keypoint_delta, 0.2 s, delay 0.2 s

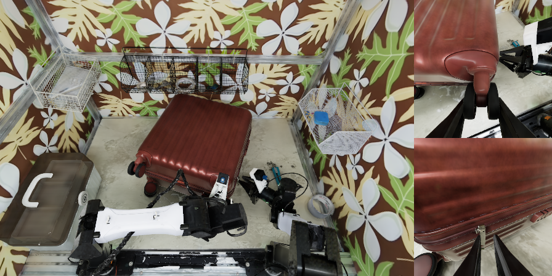R 156 780 393, -74 20 64, 65 1 76, 19. L 47 691 280, 21 70 68, 95 3 -32, 46. Camera 899, 1 79 62, 100 -1 0

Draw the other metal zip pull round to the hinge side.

R500502499508499509491499491 L504503499494501501512503496
